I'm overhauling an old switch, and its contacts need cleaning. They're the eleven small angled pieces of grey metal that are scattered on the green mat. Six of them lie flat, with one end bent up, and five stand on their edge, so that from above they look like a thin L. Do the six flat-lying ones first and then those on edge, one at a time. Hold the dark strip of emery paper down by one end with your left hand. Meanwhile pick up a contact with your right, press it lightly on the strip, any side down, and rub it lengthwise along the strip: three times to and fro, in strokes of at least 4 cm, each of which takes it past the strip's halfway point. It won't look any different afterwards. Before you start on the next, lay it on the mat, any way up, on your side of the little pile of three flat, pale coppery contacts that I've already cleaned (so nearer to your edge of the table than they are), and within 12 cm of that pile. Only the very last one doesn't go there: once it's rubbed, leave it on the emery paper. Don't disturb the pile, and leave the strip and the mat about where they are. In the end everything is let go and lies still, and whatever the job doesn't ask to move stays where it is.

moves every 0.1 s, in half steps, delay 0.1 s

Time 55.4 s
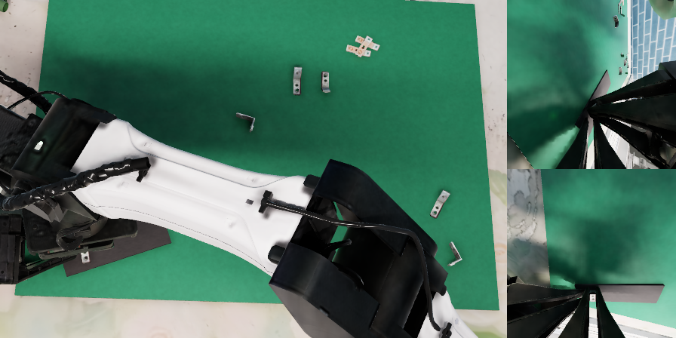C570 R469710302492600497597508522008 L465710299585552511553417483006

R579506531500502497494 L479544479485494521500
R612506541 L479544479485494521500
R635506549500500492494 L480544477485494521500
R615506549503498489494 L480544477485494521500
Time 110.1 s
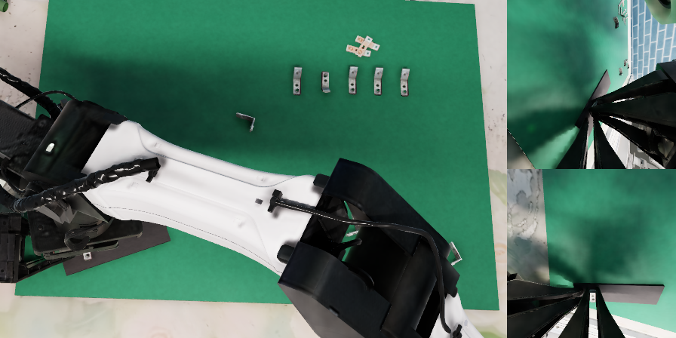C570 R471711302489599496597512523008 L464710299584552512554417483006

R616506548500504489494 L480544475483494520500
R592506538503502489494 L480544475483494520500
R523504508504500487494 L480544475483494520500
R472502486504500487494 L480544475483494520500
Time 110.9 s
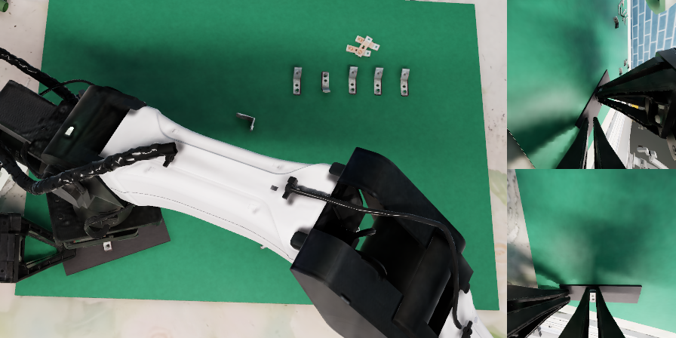C570 R472711303492600497597509525008 L464710299584552512554417483006

R480500489497510497494 L480544475485494521500
R489502494496508501494 L480544475483494520500
R533504513497506500494 L480544475483494520500
R576506531 L480544475483494520500
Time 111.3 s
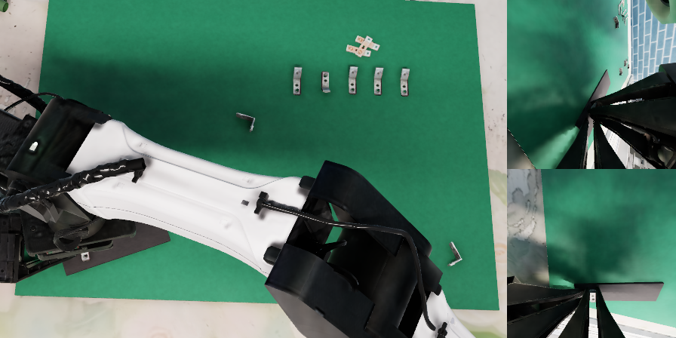C570 R469711302494600497597507523008 L464710299584552512554417483006

R608506542 L482544476485494521500
R630506550499504493494 L480544475485494521500
R612506549503504489494 L480544475483494520500
R588506536504502487494 L480544475483494520500
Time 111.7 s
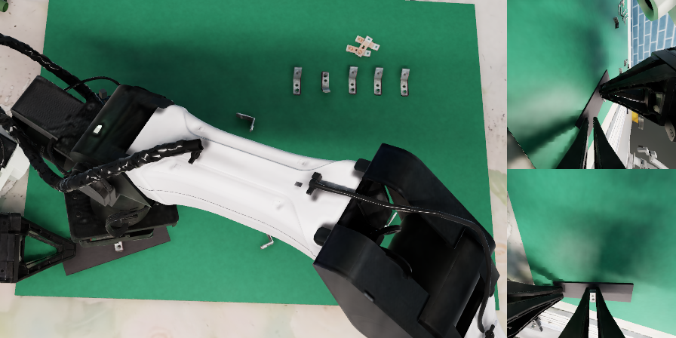C570 R479711305488599494597513521008 L464710299584552512554417483006

R523504508504500487494 L480544475483494520500
R473502487504500487494 L480544475483494520500
R435502475504502487494 L480544475483494520500
R405500462503504492494 L482544476483494520500
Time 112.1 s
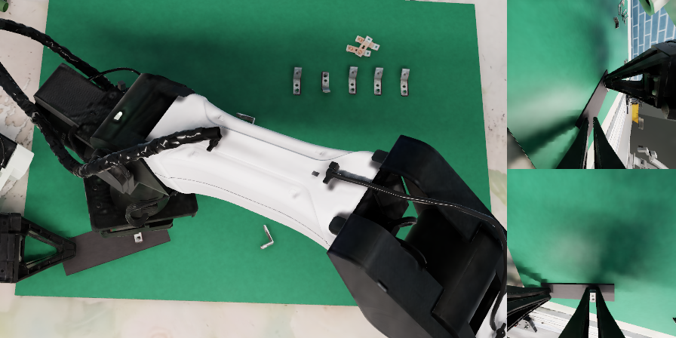C570 R481711306491599495597510523008 L464710299584552512554417483006

R415500464500504497494 L482544476483494520500
R443500472499508499494 L480544475483494520500
R480502489497510497494 L480544475483494520500
R489502494496508499494 L480544475483494520500
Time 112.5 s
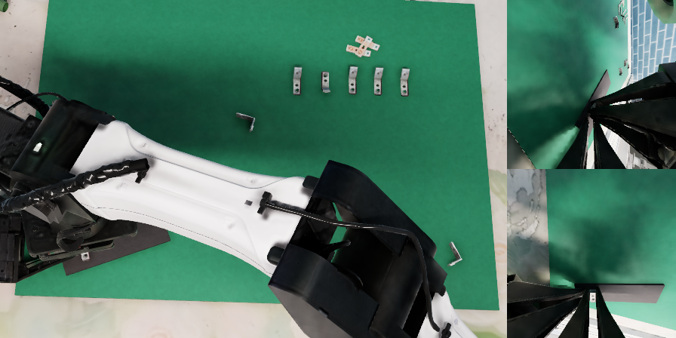C570 R469711302493600497597508524008 L464710299584552512554417483006

R533504513499506499494 L480544475485494521500
R576506531 L482544476485494521500
R609506541 L480544475483494520500
R630506550499504493494 L480544475483494520500
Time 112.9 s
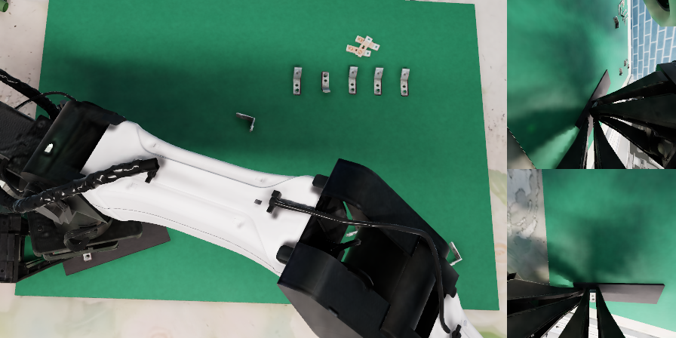C570 R471711302489599496597512523008 L464710299584552512554417483006

R612506549500504489494 L480544475483494520500
R588506539503502489494 L480544475483494520500
R550504521504500487494 L482544476485494521500
R527502510504500487494 L482544476485494521500
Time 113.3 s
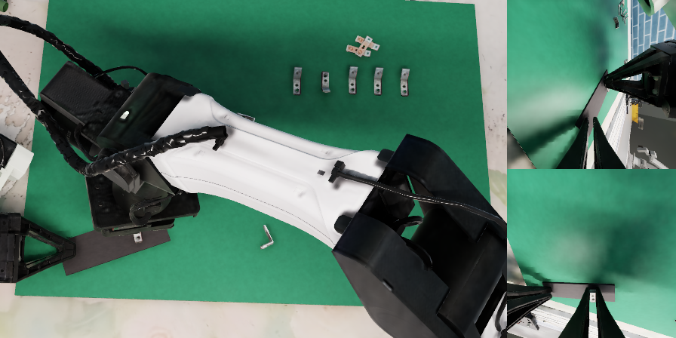C570 R482711307487599494597514522008 L464710299584552512554417483006

R525504508506502486494 L482544476485494521500
R527504510506502486494 L480544475483494520500
R526502511504504487494 L480544475483494520500
R526502511504504487494 L482544473483494520500
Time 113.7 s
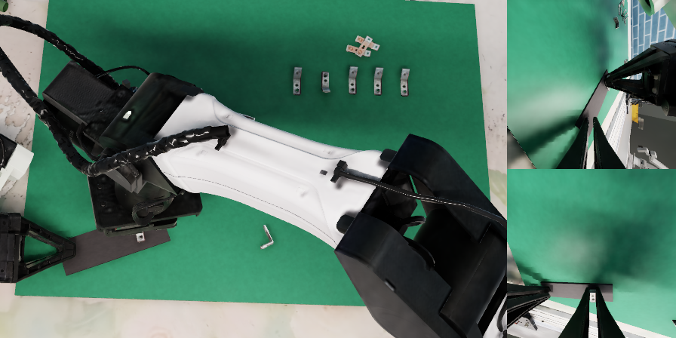C570 R483711307488599494597513522008 L464710299584552512554417483006

R526504511504504487494 L480544475483494520500
R526502511504504487494 L480544475483494520500
R521502510503504489494 L482544473483494520500
R518502507503502492494 L480544475483494520500
R510502504 L480544475483494520500
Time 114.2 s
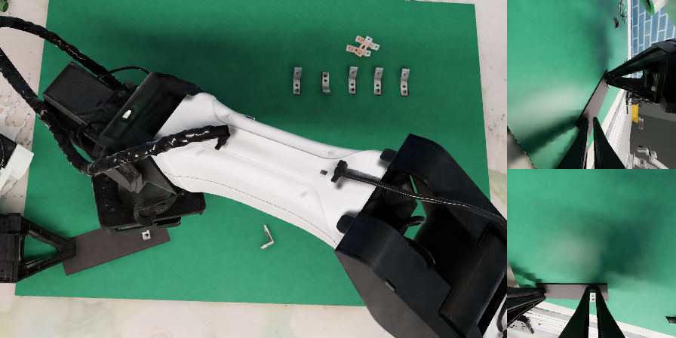C570 R485711308491600496597509522008 L464710299584552512554417483006

R506502503 L482544473483494520500
L480544475483494520500
L480544475483494520500
L480544475483494520500
R500478500 L480544475483494520500
R500456500 L480544475483494520500
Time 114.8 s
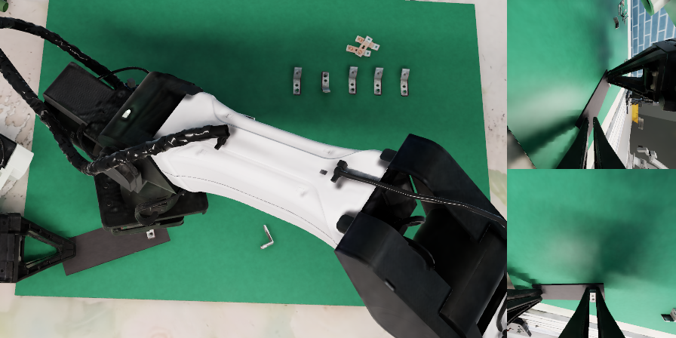C570 R486711308493600497597507522008 L464710299584552512554417483006

R504438504 L484538479486494517500
R500424511500502508494 L487532482487496516500
R518432521500504508494 L490526484490498513500
R534436528501504510494 L494518486492498509500
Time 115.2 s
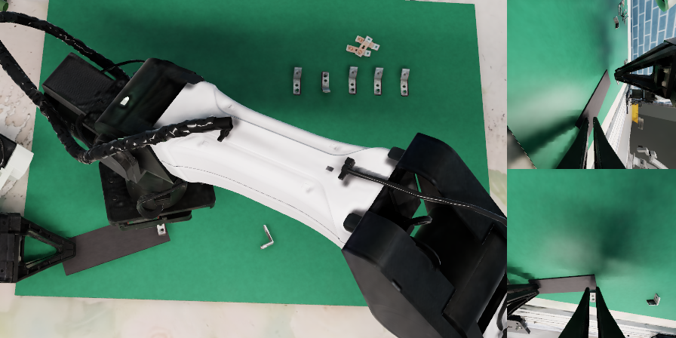C570 R490707308499600495598502521008 L464710299584552512554417483006

R558442544504506513494 L497514489494500506500
R575446552506506514494 L500508492494500503500
R601454563506506514494 L500508492
R613462573507504513494 L500508492494500503500
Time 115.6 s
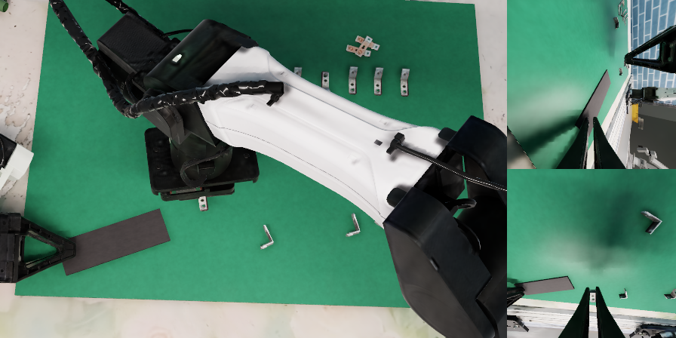C570 R502704315502600494599499514008 L464710299584552512554417483006

R622466579507504513494 L500508492494500503500
R623468583510502513494 L500508492494500503500
R622468584513500513494 L500508492494500503500
R622468584514498511494 L500508492494500503500
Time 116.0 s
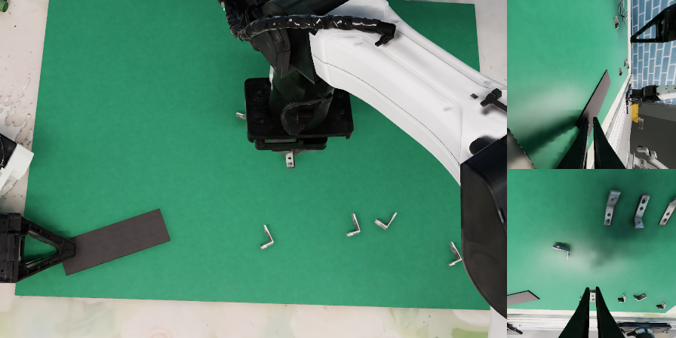C570 R527703328503600492600498505008 L464710299584552512554417483006

R622470584514498511494 L500508492494500503500
R621470586514498508494 L500508492494500503500
R606470583514496508494 L500508492494500503500
R591474582513496507494 L500508492494500503500
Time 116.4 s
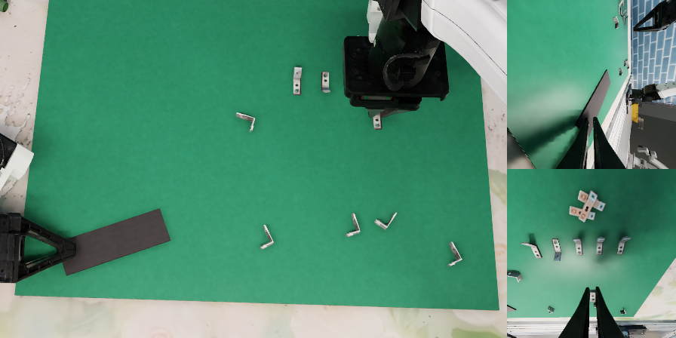C570 R551702340503600494600497498008 L464710299584552512554417483006

R570496566510494507494 L500508492494500503500
R555512552507494507494 L500508492494500503500
R533520538507494507494 L500508492494500503500
R516520538510494507494 L499508490494500503500
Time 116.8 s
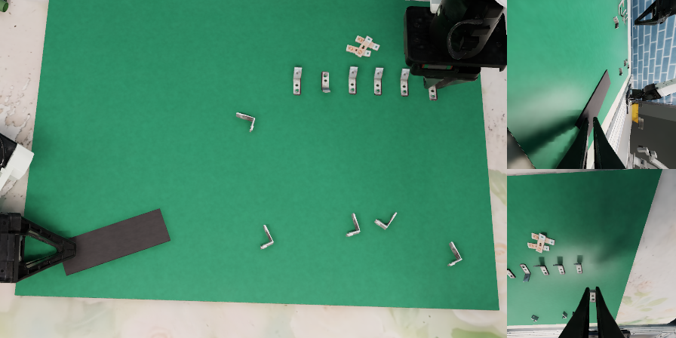C570 R566704347504600494600496496008 L464710299584552512554417483006

R497514537514494508494 L499508490494500503500
R489512534516494510494 L500508492494500503500
R486510531516496510494 L499508490494500503500
R486512523513496510494 L500508492494500503500
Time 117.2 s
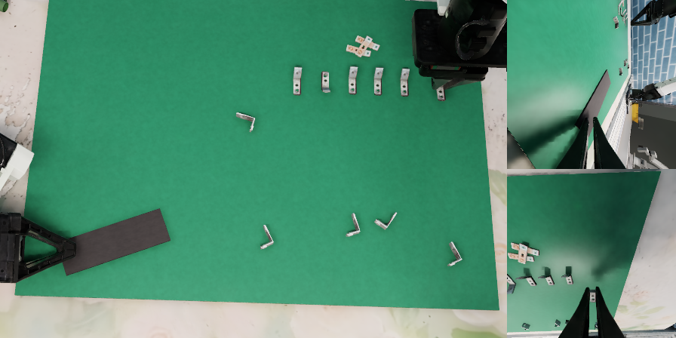C570 R569707349504600494600496497008 L464710299584552512554417483006

R486512520511498508494 L500508492494500503500
R487510518510498510494 L499508490494500503500
R486506520510498510494 L499508490494500503500
R486504520510498510494 L499508490494500503500
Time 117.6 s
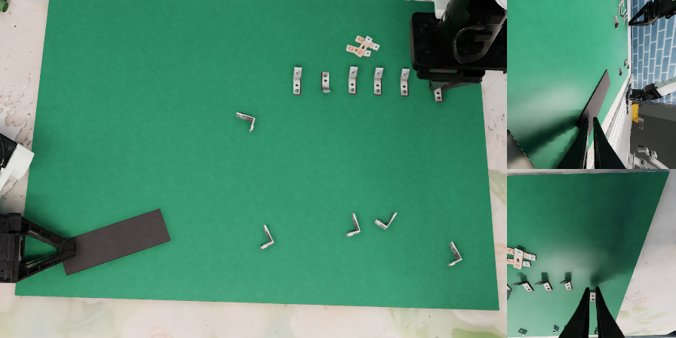C570 R569710350504600495600496498008 L464710299584552512554417483006

R486502517509498508494 L499508490494500503500
R486500517509498508494 L499508490494500503500
R487500516509498508494 L499508490494500503500
R487498516509498508494 L499508490494500503500
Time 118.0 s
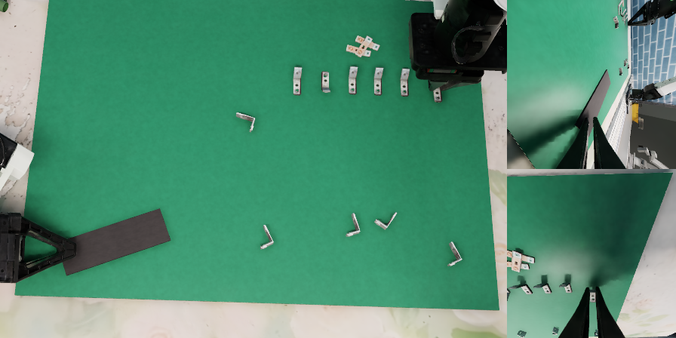C570 R569710350504600495600496498008 L464710299584552512554417483006

R487498516510498510494 L499508490494500503500
R487496513509498508494 L499508490494500503500
R489496509507498507494 L499508490494500503500
R492490509506500506494 L499508490494500503500
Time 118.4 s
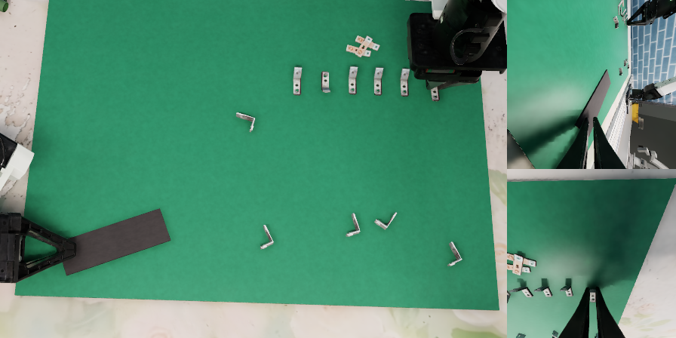C570 R568711351503600497600497499008 L464710299584552512554417483006

R494490506 L499508490494500503500
R496488504 L499508490494500503500
R499490504 L499508490494500503500
R500490503 L499508490494500503500
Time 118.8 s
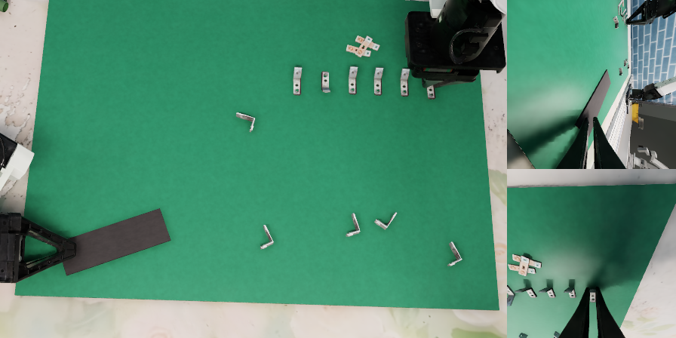C570 R567712352501600498600499499008 L465710299584552512554417483006

R500490503 L499508490494500503500
R500490503 L499508490494500503500
R500490503 L499508490494500503500
R500490503 L499508490494500503500
R501494501 L499510490494500503500
L499508490494500503500
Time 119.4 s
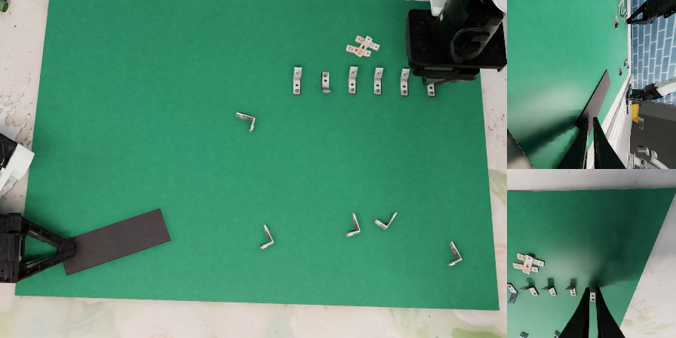C570 R567711352500600499600500499008 L465710299584552512554417483006

L499508490494500503500
L499508490494500503500
R500498500500500500514 L499508490494500503500
R500498500500500500512 L499508490494500503500
R500482500500500500510 L499508490494500503500
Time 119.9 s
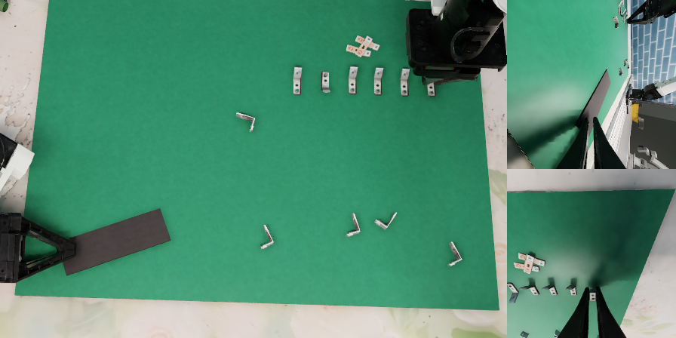C570 R567710352500600499600500499014 L465710299584552512554417483006

R500466500 L499508490494500503500
R491450492500498500500 L499508490494500503500
R483440483500496500500 L499508490494500503500
R459450456499488499500 L499510490494500503500
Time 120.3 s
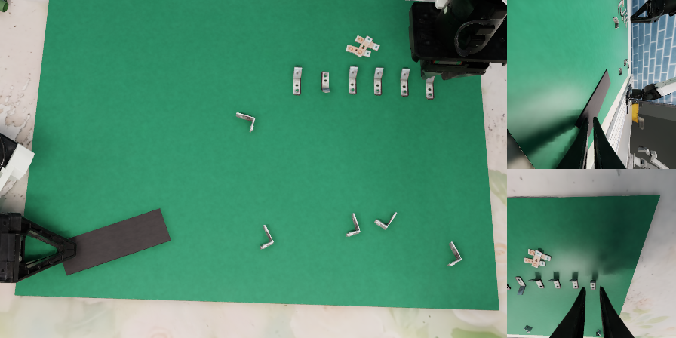C570 R567706352500600500600500499019 L465710299584552512554417483006

R435464435497484500500 L499508490494500503500
R398490401496474499505 L499508490494500503500
R379512377493470499505 L499508490494500503500
R369524370494470497500 L499508490494500503500
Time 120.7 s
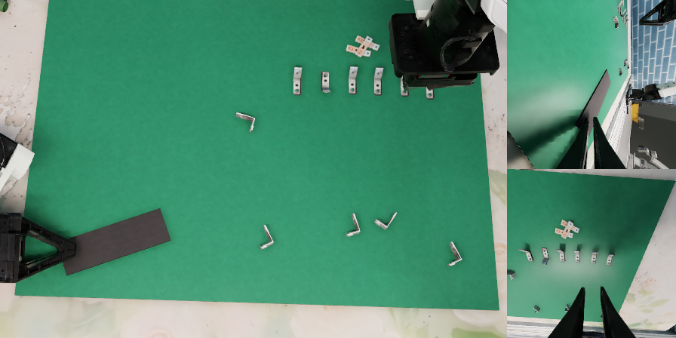C570 R557698342500600501600500509022 L465710299584552512554417483006

R369526379499470499500 L499508490494500503500
R371524386503474500500 L499508490494500503500
R374522389503476500500 L499508490494500503500
R391524403501480501500 L499508490494500503500
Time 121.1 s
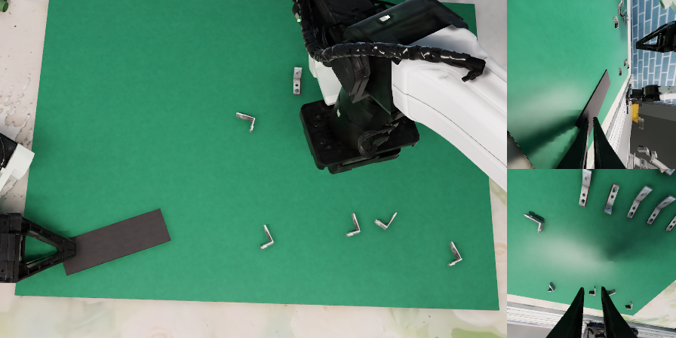C570 R535700320501600499595499530023 L465710299584552512554417483006

R406526416500484500500 L499508490494500503500
R438526441500494500500 L499508490494500503500
R457524458500498500500 L499508490494500503500
R480520477 L499508490494500503500
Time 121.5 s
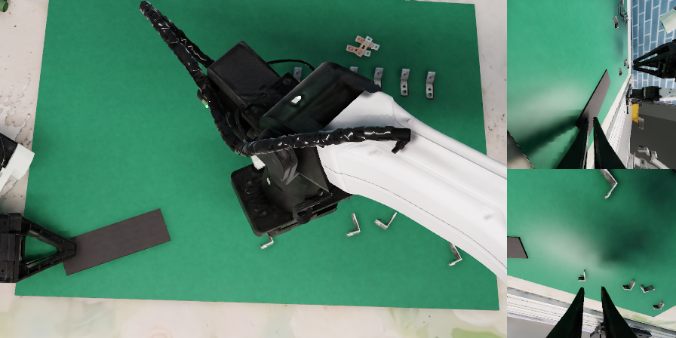C570 R521702307501600500591500541023 L465710299584552512554417483006

R490518487 L499508490494500503500
R497516492 L499508490494500503500
R497516492 L499508490494500503500
R499516490 L499508490494500503500
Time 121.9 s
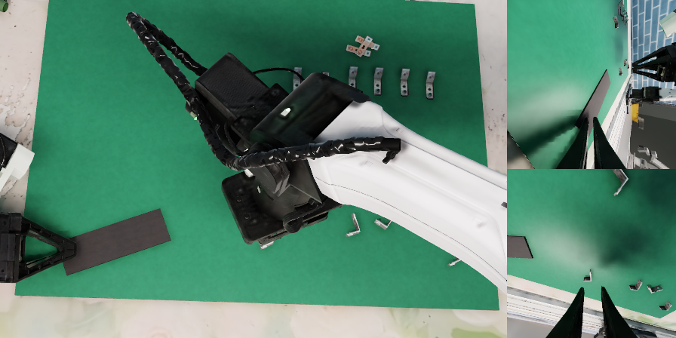C570 R519702306500600500592500540023 L465710299584552512554417483006

R499516490 L499508490494500503500
R499514493 L499508490494500503500
R499512496 L499508490494500503500
R500510497 L499508490494500503500
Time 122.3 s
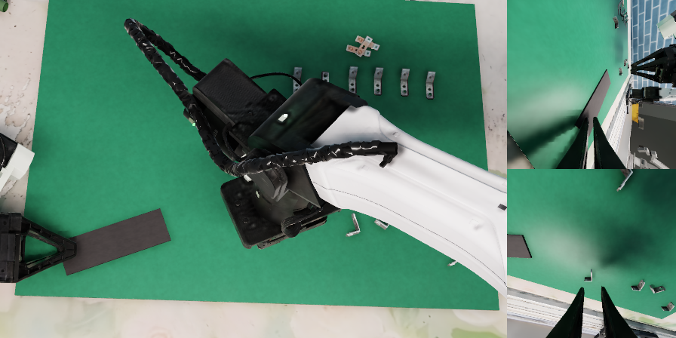C570 R519703305500600500592500540023 L465710299584552512554417483006

R501510499 L499510490494500503500
R501508499 L499508490494500503500
R501506499 L499508490494500503500
R501506499 L499510490494500503500
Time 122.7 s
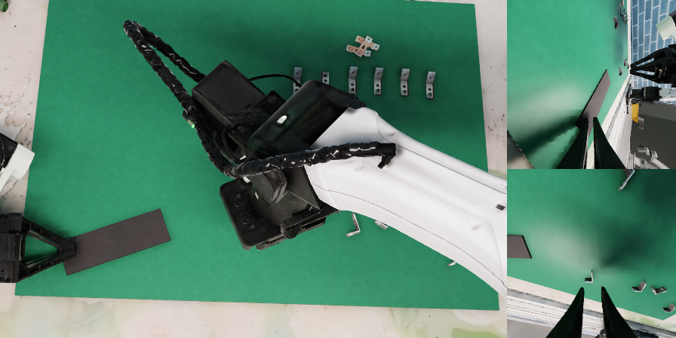C570 R519704305500600500592500540023 L465710299584552512554417483006

L499508490494500503500
L499508490494500503500
L499508490494500503500
L499508490494500503500
L499508490494500503500
R497508503501494499500 L499508490494500503500
R494514503501488499500 L499508490494500503500
R493526504500490500500 L499508490494500503500
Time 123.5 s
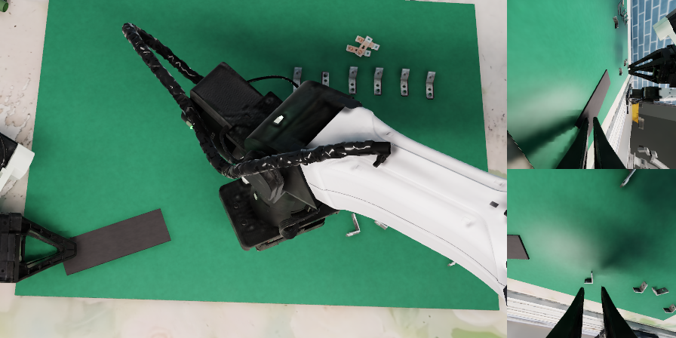C570 R518705305501600499591499540023 L465710299584552512554417483006

R496534504500492500500 L499510490494500503500
R499534504500494500500 L499508490494500503500
R499528504 L499508490494500503500
R497514506 L499508490494500503500
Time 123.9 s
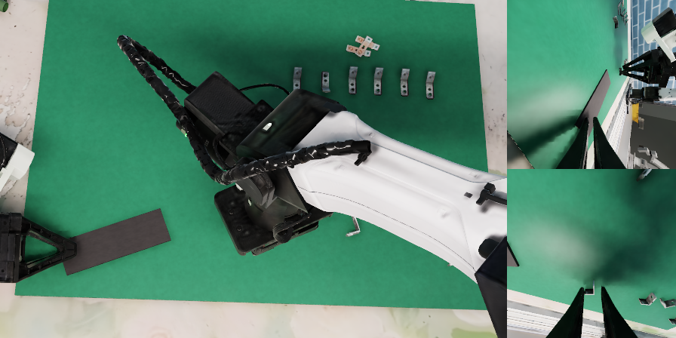C570 R518710305502600499590499543023 L465710299584552512554417483006

R497506506 L499508490494500503500
R499502504 L499508490494500503500
L499508490494500503500
L499510490494500503500
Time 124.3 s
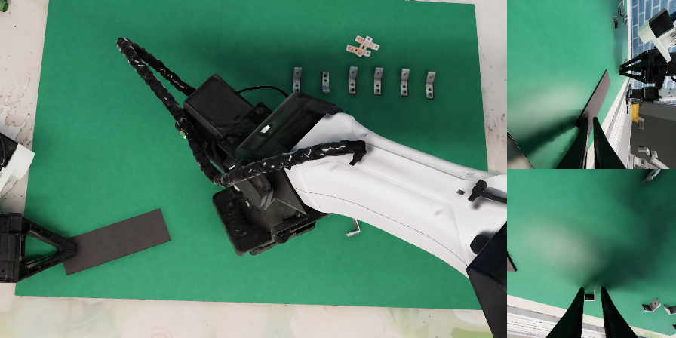C570 R517711305501600499590499543023 L465710299584552512554417483006

L499508490494500503500
L499508490494500503500
L499508490494500503500
L499510490494500503500
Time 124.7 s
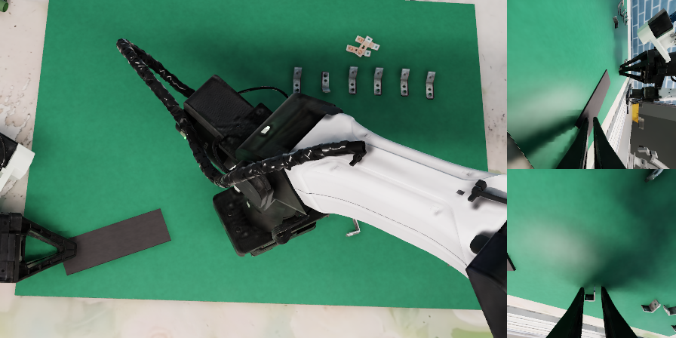C570 R517711305501600499590499544023 L465710299584552512554417483006

R501498501500500500477 L499508490494500503500
R501498501500500500477 L499508490494500503500
R501498501500500500492 L499508490494500503500
L499508490494500503500
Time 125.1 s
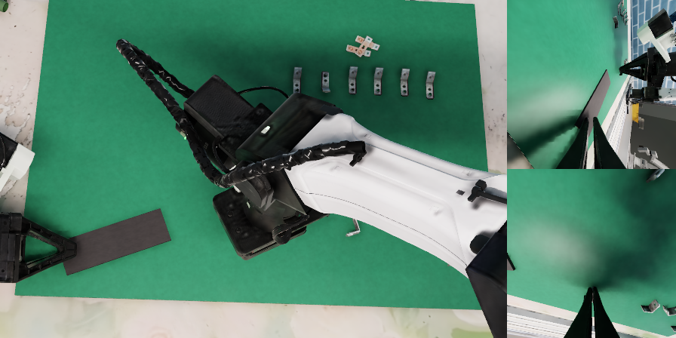C570 R517711305501600499589499545001 L465710299584552512554417483006

L499510490494500503500
L499508490494500503500
R500480500 L499510490494500503500
R500462500 L499510490494500503500
R487446501501504501500 L496514487492498506500
R473432507501506504500 L491520486489498509500
R441434509501514507500 L487528482487496513500
